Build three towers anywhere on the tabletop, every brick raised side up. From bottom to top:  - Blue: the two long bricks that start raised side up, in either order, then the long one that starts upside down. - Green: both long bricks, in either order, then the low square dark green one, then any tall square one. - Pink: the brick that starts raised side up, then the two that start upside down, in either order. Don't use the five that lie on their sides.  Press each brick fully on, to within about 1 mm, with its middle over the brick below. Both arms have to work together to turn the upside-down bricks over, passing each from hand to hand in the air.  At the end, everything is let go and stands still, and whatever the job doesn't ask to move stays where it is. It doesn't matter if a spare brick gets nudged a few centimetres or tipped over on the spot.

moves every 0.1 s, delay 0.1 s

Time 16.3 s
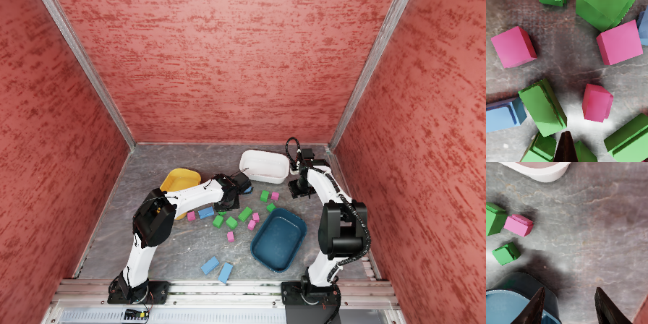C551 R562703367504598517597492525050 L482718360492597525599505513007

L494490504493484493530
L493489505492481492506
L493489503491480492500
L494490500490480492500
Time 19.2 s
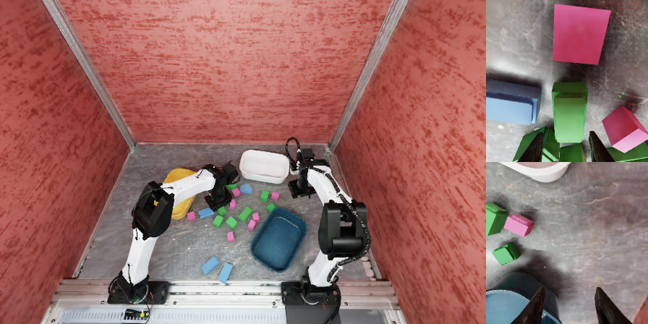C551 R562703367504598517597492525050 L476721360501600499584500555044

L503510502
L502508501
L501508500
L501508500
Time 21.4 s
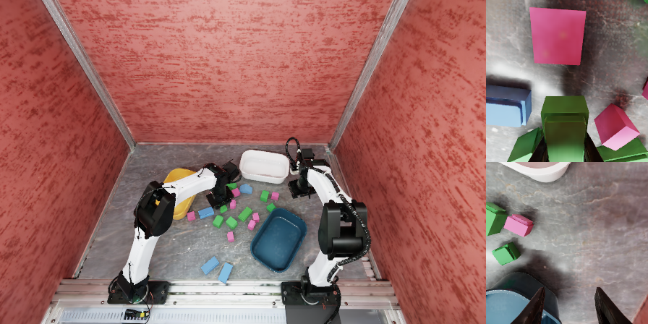C551 R562703367504598517597492525050 L478719361503600500588498547031

L516482492501529501490
L517488492501530502490
L518492492501530502490
L518492494501530501490
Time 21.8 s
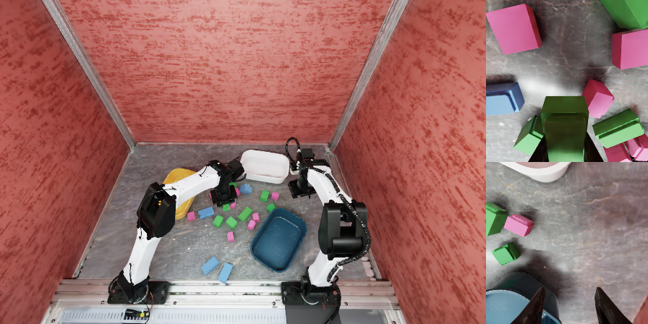C551 R562703367504598517597492525050 L484715360502600500597498522031

L519491495502530501490
L519491495502530501490
L520491495502530501490
L519492495502530501490
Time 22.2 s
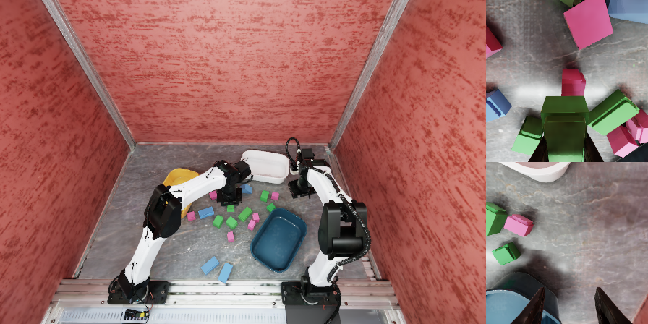C551 R562703367504598517597492525050 L489714359502600499600498499031

L519493495502530501490
L519493495502530501490
L519494495502530501490
L519495494502530501490
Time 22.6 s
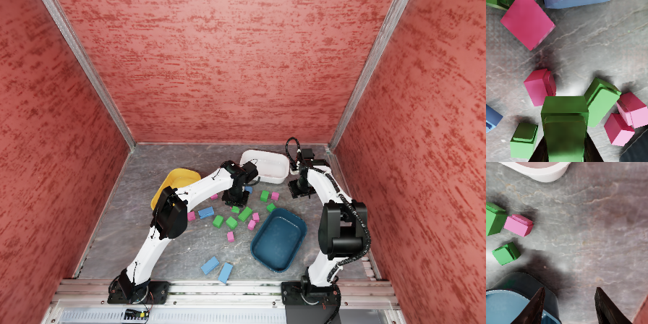C551 R562703367504598517597492525050 L495714358502600499596498472031

L518498494502530501490
L516500494502528501490
L512500496502523501490
L507501497502516500490
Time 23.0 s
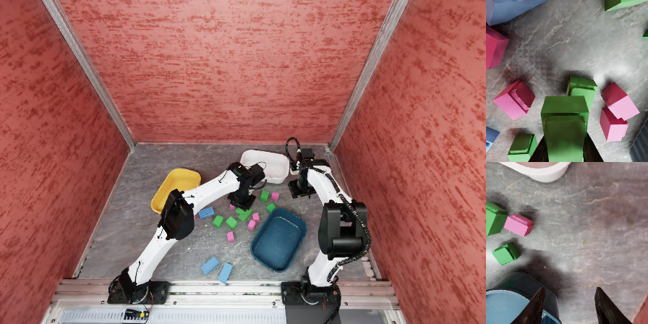C551 R562703367504598517597492525050 L500715356502600498586498448031

L505501498502511500490
L504502499503508499490
L505503499503506499490
L507504499503506499490
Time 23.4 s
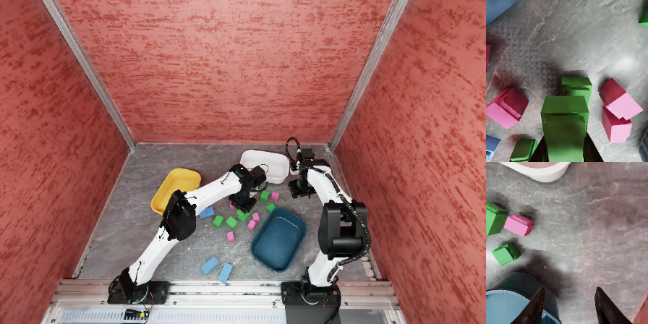C551 R562703367504598517597492525050 L500717355500600497581498441031

L509499501504505497490
L508498502504505497490
L506497501503504498490
L507493502504503498490
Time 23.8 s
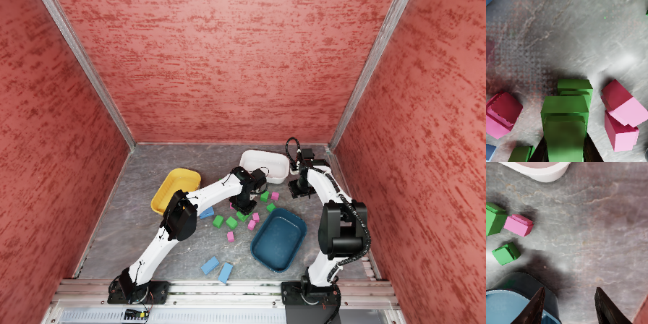C551 R562703367504598517597492525050 L500720354500600497579498439031

L507492502504503498490
L507492502504503498490
L507492502504503498490
L506493503504502498490
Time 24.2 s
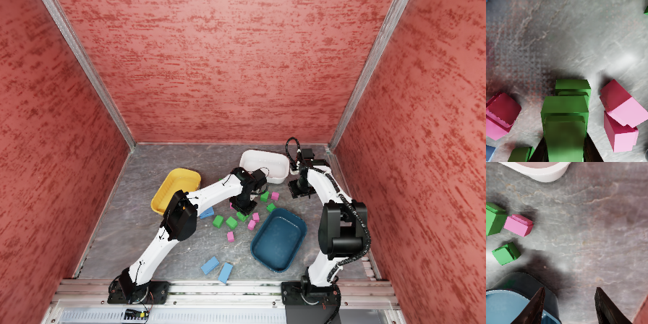C551 R562703367504598517597492525050 L501720354500600497578498438031

L504493504503501498490
L502493504503501498490
L501493503
L500493502
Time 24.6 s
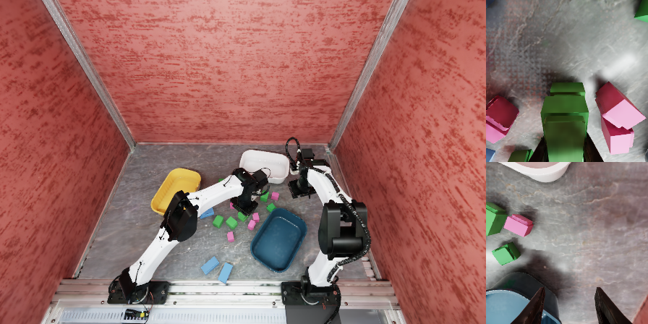C551 R562703367504598517597492525050 L502720354500600499577499436031

L499493501
L499494500
L499495500
L499498499
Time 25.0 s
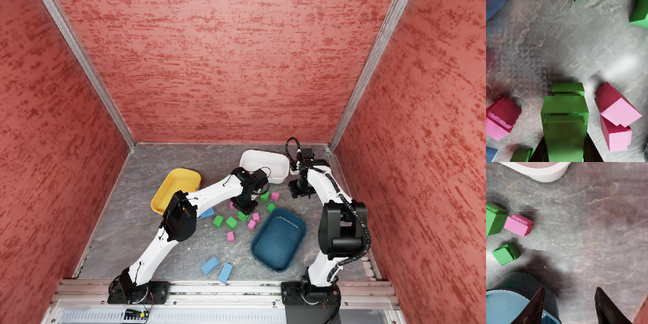C551 R562703367504598517597492525050 L502719354501600500577499436031

hold
L498502499
hold
hold
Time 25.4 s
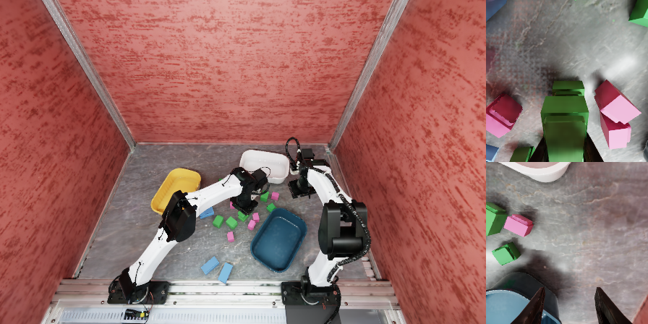C551 R562703367504598517597492525050 L502719354501600500577499436031

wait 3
L502499500
L503500498
L502501499
L502502499
L502503499499500500490
L502504498
L501505498
L501506498499500501490
L501508498
L500509497498500502490
L500511497498500502490
L500514497497500503490
L500514497497500503490
L500513497497500502490
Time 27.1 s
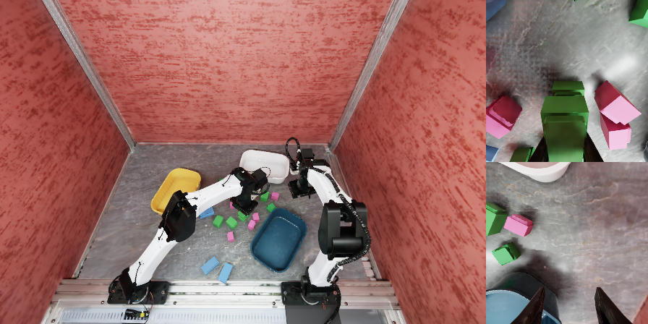C551 R562703367504598517597492525050 L502718354502600500577499436031

L500514497497500503490
L500515497497500503490
L500515497497500503490
L499515497497500503490
L499515496497500503490
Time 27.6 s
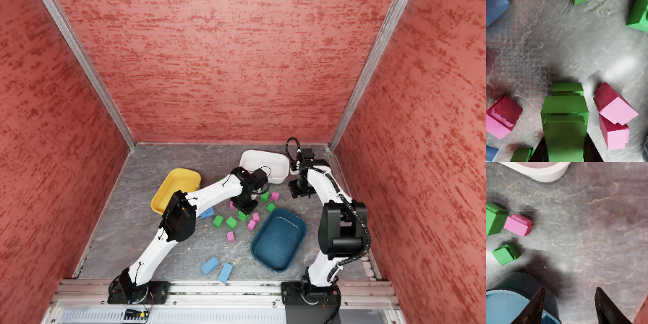C551 R562703367504598517597492525050 L503718355502600501577499436031

L498512496497500503490
L499507497
L500505497
L500505497
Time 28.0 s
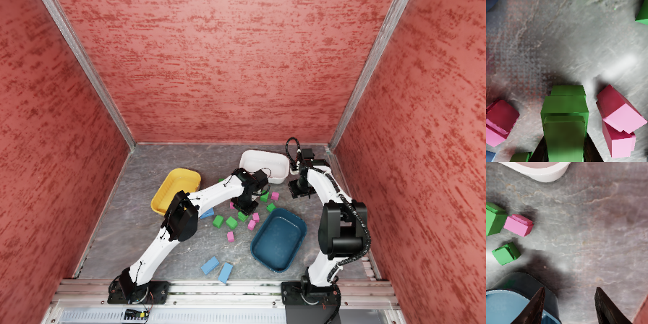C551 R562703367504598517597492525050 L502721354500600499577499436031

L500505497
L500504497
L499504497
L499504498
L499504498
L499504498
L499504498
L493515489495501504490
L487525479490501508490
L485529475488501509490
L483532472486498511490
L482535468485494512490
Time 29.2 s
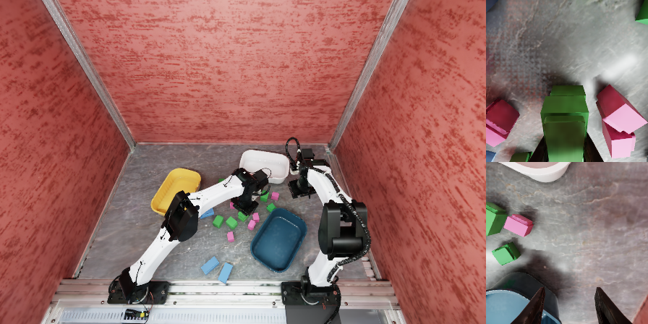C551 R562703367504598517597492525050 L502721354500600499577500436031

L481534469485502511490
L480535470485511511490
L481534470485505511490
L482534469486495511490
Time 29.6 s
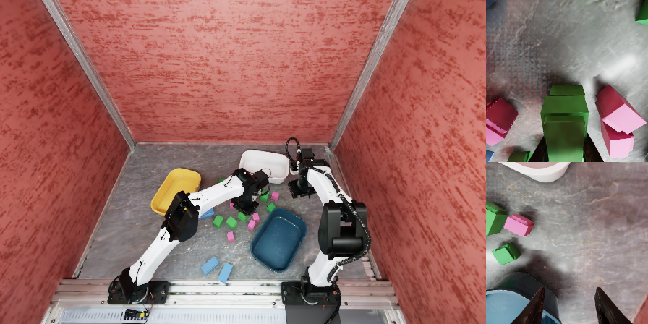C551 R562703367504598517597492525050 L502721354500600499577500437031

L481534470486501511490
L481534471485510510490
L481534471486504511490
L481534471486494512490
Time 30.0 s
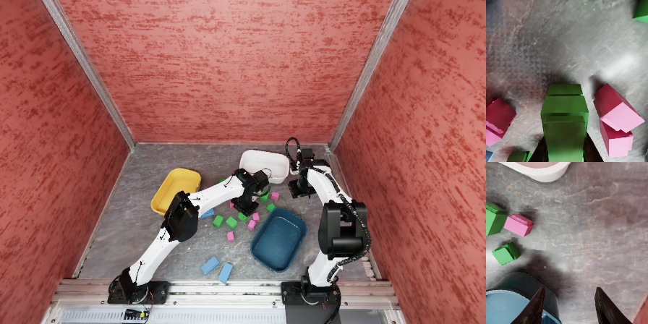C551 R562703367504598517597492525050 L503721354500600499576499436031

L481534471486500511490
L480534472486509511490
L481534471486503511490
L481534471487494512490
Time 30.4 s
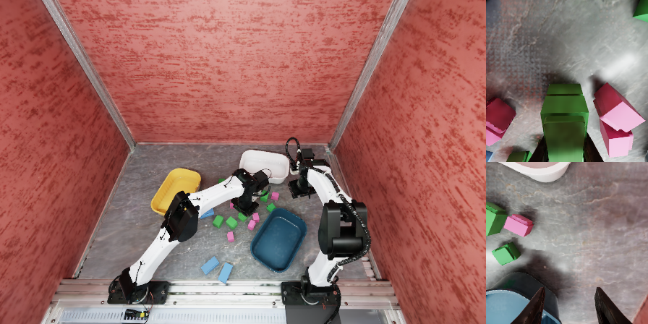C551 R562703367504598517597492525050 L503721353500600499577499436031

L481534471486500511490
L480534471486509510490
L482531474487503510490
L483530474488494510490
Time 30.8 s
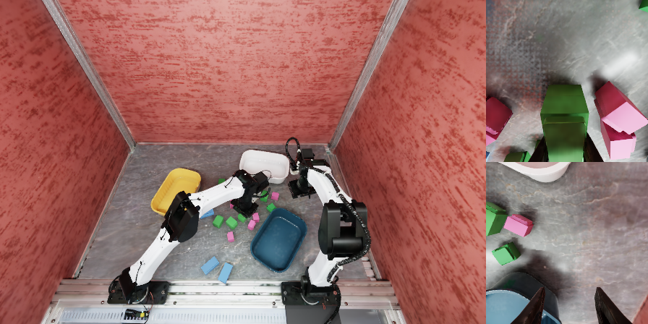C551 R562703367504598517597492525050 L502722353499600498577500436031

L482530474487501510490
L482530474487509509490
L482530474487503510490
L483531473488495511490
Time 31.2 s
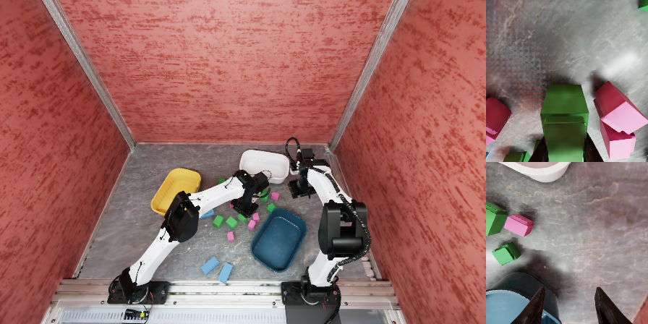C551 R562703367504598517597492525050 L502722352499600498577499436031

L482530474487501510490
L481530474487509509490
L482531474487503510490
L482531473488494511490
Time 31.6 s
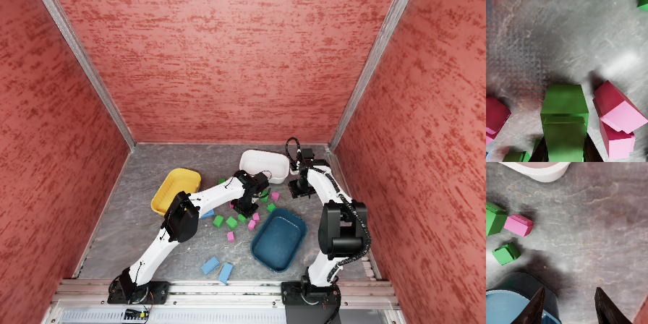C551 R562703367504598517597492525050 L502722352499600498577499436031

L482534478489496511490
L481537484491501510490
L481538487492503510490
L481540489494502510490
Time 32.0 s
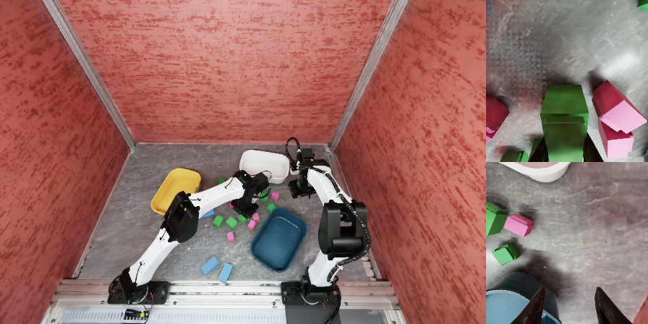C551 R562703367504598517597492525050 L502722352499600498578499438031

L480540488495502510490
L480540487495502510490
L486529491496502507490
L491519496497502505490
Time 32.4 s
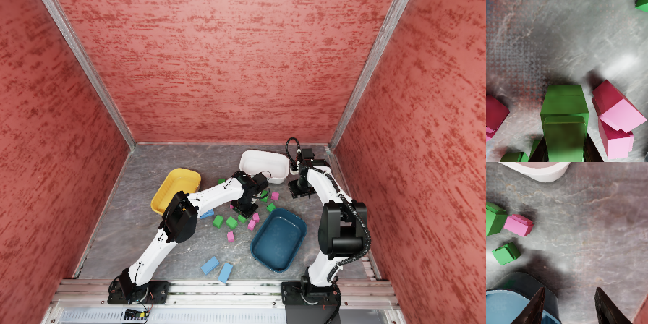C551 R562703367504598517597492525050 L502722352501600499578499438031

L496508500499502502490
L500499504500502500490
L500499504
L500500503
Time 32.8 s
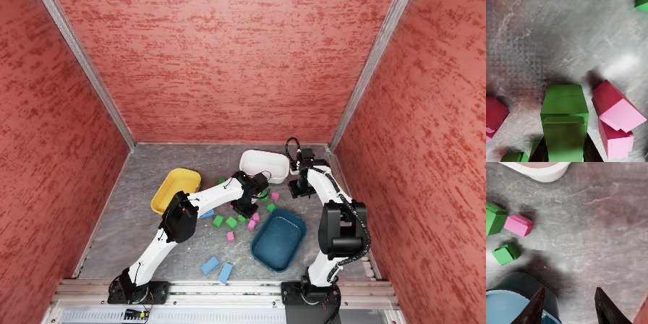C551 R562703367504598517597492525050 L502722352500600499578499437031

L500500503
L500500503
L500500503
L500500503
L500500503
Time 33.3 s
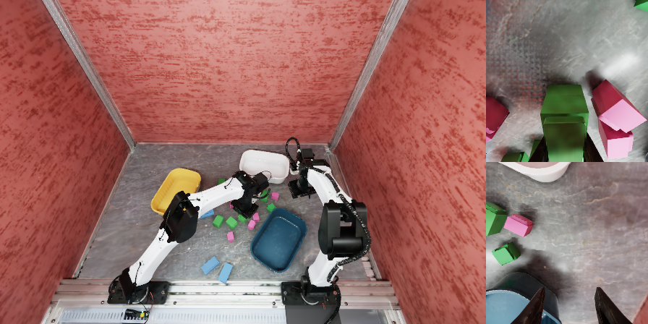C551 R562703367504598517597492525050 L502722352500600498577499437031

L500500503
L500500503
L499500503
L499500503
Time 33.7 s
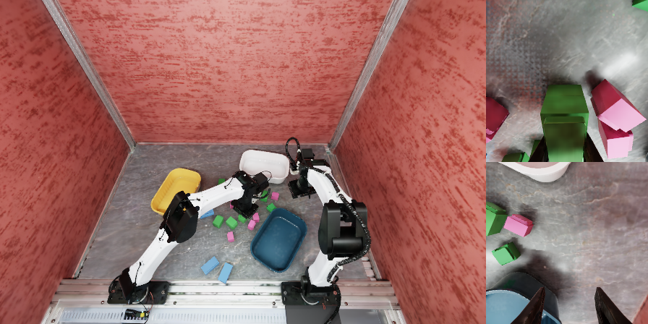C551 R562703367504598517597492525050 L502722352500600498577499436031

L500498501500500500518
L501495499499500500518
L501495499500500500518
L500492499
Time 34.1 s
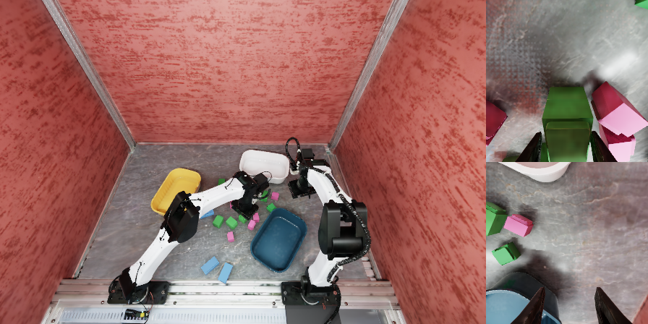C551 R562703367504598517597492525050 L502725352498600497576499435048

L501485500
L501483501
L501483501
L500468501502499497500
L499454501504498497500
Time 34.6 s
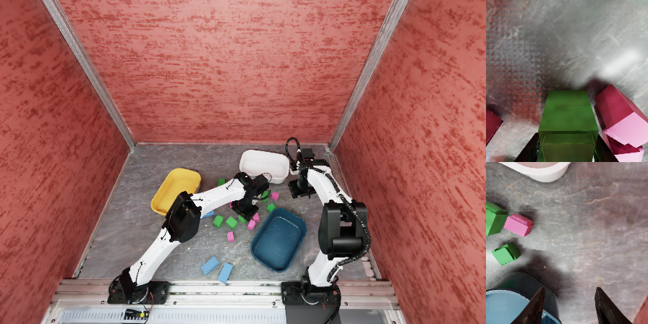C551 R562703367504598517597492525050 L502725351498600496576499435049

L500455501504498496500
R491501498498497500500 L493457501509496493500
R482502497496494499500 L486459501514494491500
R472503496493490499500 L479462503520492488496
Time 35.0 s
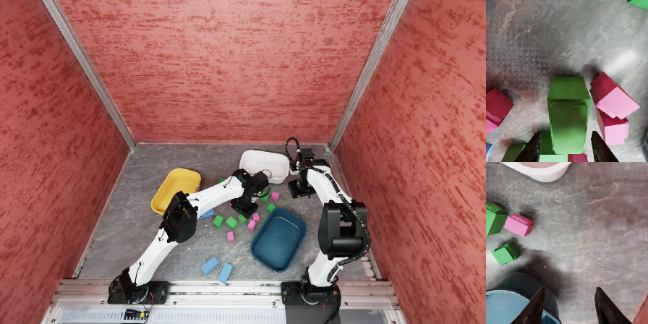C551 R561703366504598517596491526050 L500719350499600498577500436049

R468503495491489499500 L483462512525491484500
R468502494490488499500 L484468517528490481500
R469502492489488498500 L485473520530489480500
R469503491489488498500 L483476521531488480500
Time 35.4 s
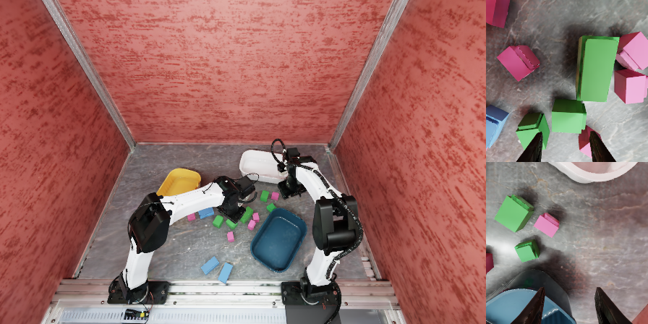C551 R550704366504599510592493538050 L489713346505599513580504440046

R469505490488488498500 L483474524532488479500
R470508489488487498500 L484471526532488478500
R471510489488487498500 L484470526532488478500
R481507490491491499500 L494470526526490481500
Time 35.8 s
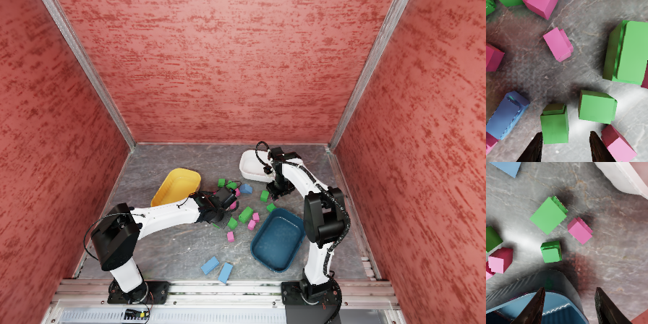C551 R540706365505600501586495550050 L478713346515593535585506448046

R489509491492493499500 L496471524525491483500
R494511493493495500500 L497471523523491483500
R495513495493495500500 L491474518522491485500
R495511496494496500500 L494473518519492486500
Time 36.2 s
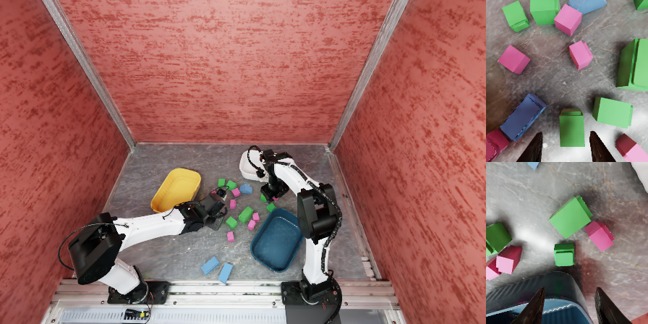C551 R536709363506600496582497557050 L473712348521584551589506454046

R496508496496497501500 L498471518518493486500
R496505497498497501500 L498473517516494487500
R496505497498498501500 L496475515515494488500
R497507497498498501500 L496475514515494489500
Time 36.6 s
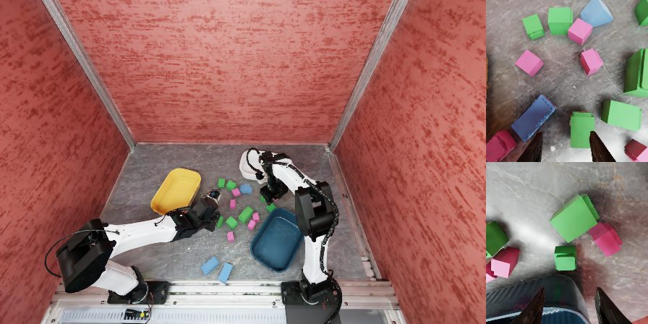C551 R535712363507600494581498558050 L470710349524577559590505458046

R497509496498498501500 L497475513515494489500
R498510495497499501500 L496475513515494489500
R499510494497499501500 L498475513513495489500
R498508494497499501500 L501475513511496490500
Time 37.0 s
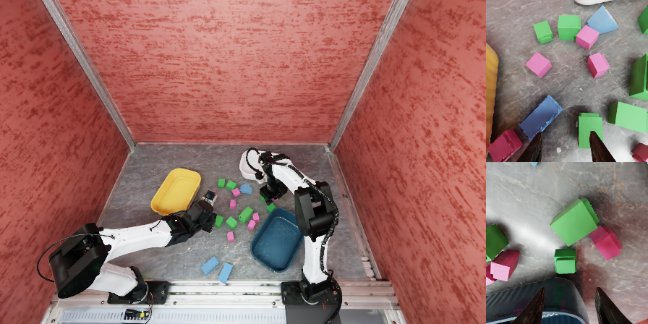C551 R535713364507600495581498558050 L467710349525572565592504460046

R499507494497499501500 L503476513510496491500
R498506495497499501500 L504478511509497492500
R498506494496499501500 L503479510508497493500
R499506494496499501500 L502480509508497493500
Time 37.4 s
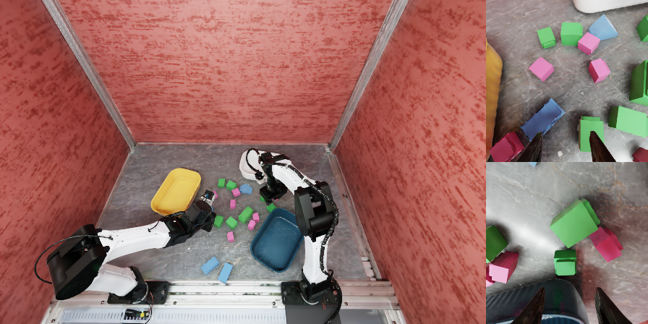C551 R535713364507600495581498558050 L467708351526569567592503462046

R499505494496499500500 L502482508507497494500
R500503495 L502488506505498495500
R500501496 L501494504502499497500
R500500497 L500499502
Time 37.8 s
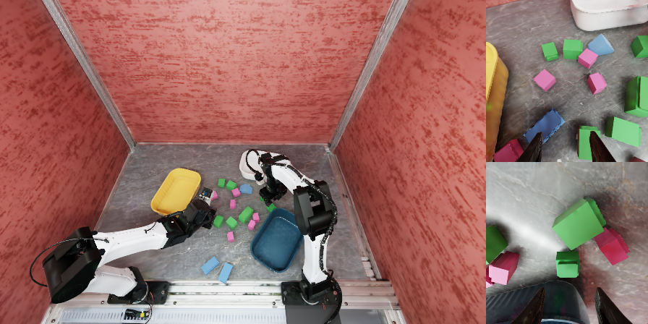C551 R535715363506600493581499559050 L468704353528564572593500463046

R500500498
hold
L501501498
L501501498
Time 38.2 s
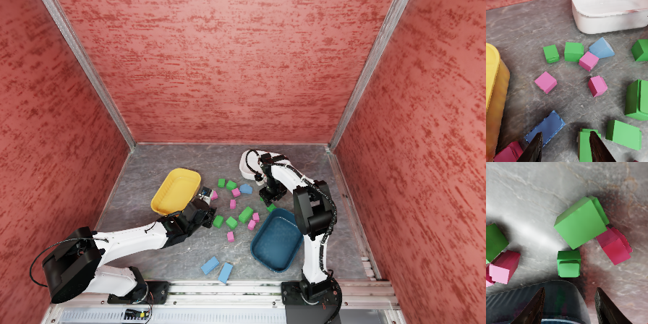C551 R535715363506599492581500559050 L468704353528563572593500464046

L501501499
hold
L501501499
L501501499
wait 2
R501509500
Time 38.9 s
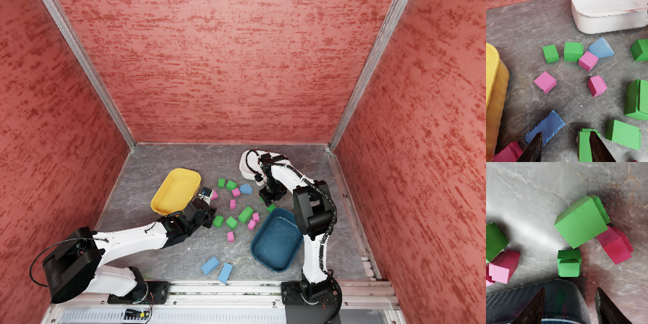C551 R535715363506599492581500559050 L468704353528564572593500464046

R501517498500500501500
R502522497
R501523499
R499519504
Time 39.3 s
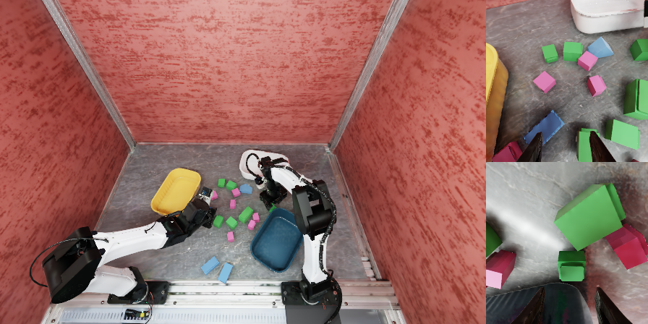C551 R535719360507599489581501559050 L468704353528564572593499464046

R498515505
R499513505
R499510504
R500510503
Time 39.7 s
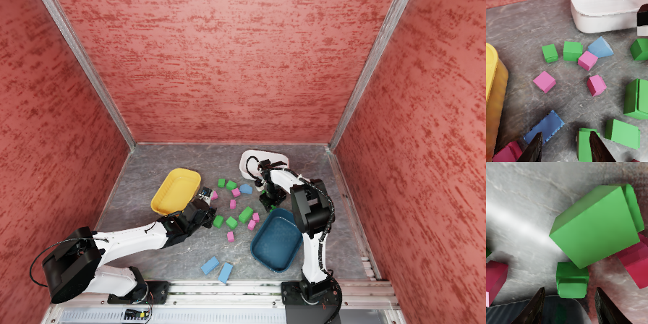C551 R535723361507599490581501559050 L468704353528564572593499464046

R499511503
R500511502
R500509502
R500506502
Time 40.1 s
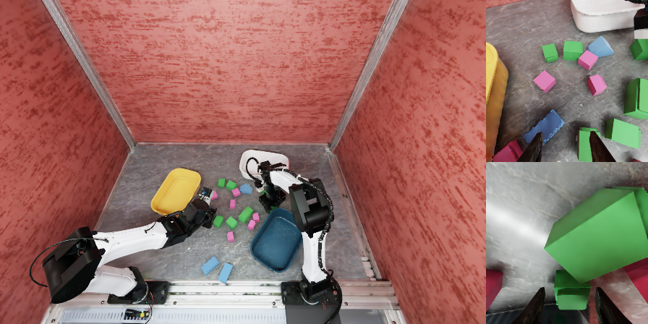C551 R535726361507599490581501559050 L468704353528564572593500464046

R499503502
R500503501
R500502501
hold
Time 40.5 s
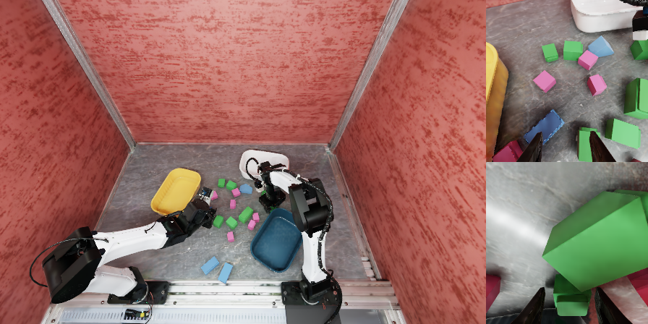C551 R535727361506599491580501559050 L468704353528564572593500464046

hold
hold
hold
hold
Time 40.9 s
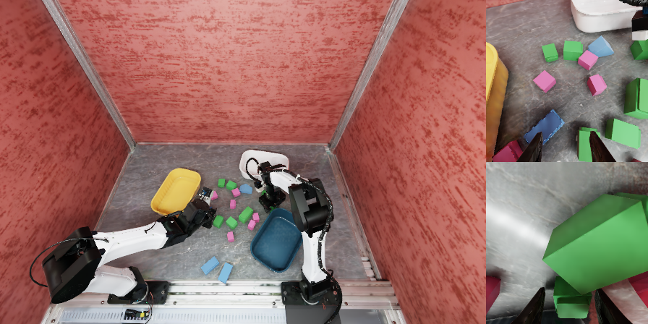C551 R535727362506599491580501559050 L468704353528564572593500464046

R500500499499500500460
R500500499499500500460
R500500499499500500469
R500500500499500500470
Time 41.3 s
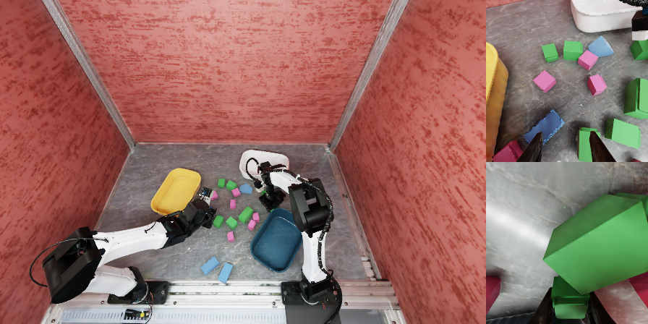C551 R535727362506599491580501559031 L468704353528564572593500464046

R500500500499500500470
hold
R499484500
R499468500500502500490
R495463500501510500490
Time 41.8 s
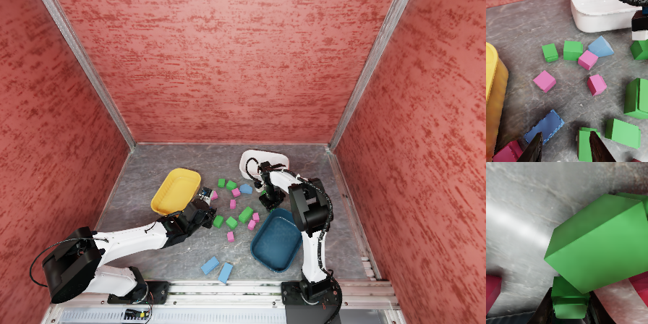C551 R535726362506599490580501559031 L468704353528564572593500464046

R492463498501518500490
R488467495502525500490
R485469493502528501490
R481471494503530501490
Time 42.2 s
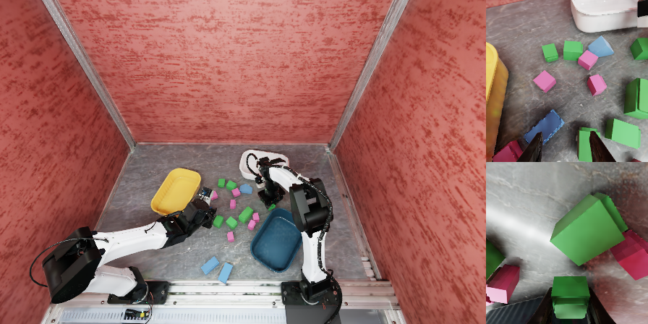C551 R532719361505599487589502545031 L468704353528564572593500464046

R480472495504531501490
R478474496504532501490
R478475496504533501490
R477475497504533501490
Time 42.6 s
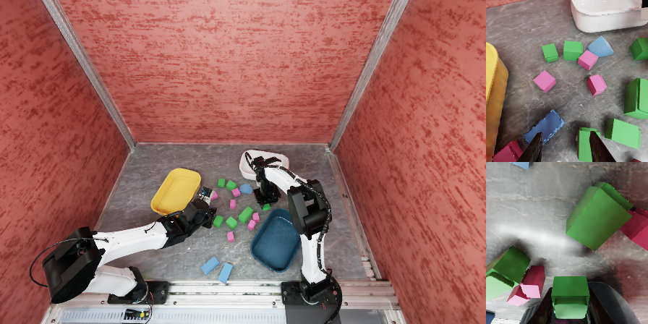C551 R526717359502599486597501524031 L468704353528564572593500464046

R478476497505533501490
R477476498505533501490
R478476497505533502490
R477476498505533502490
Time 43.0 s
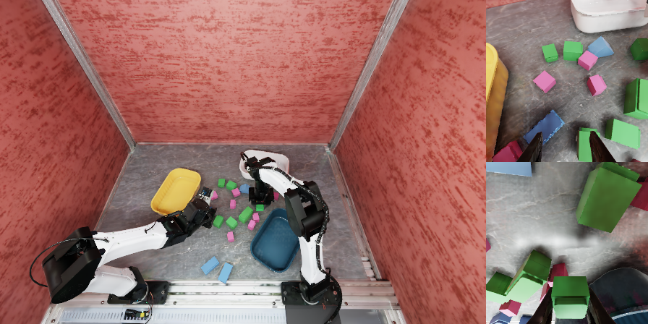C551 R518714356499599487600500493031 L468704353528564572593500464046

R477476499505533502490
R476477499506533502490
R476479499506533502490
R477482499506533502490
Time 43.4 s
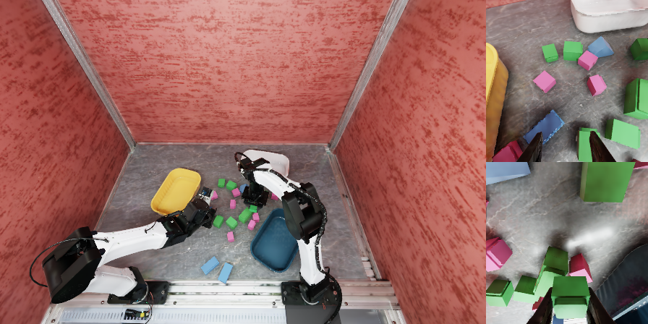C551 R512713354497599487595499469031 L468704353528564572593500464046

R480485500505531502490
R484486503506526502490
R489490504506519502490
R493493505506513502490
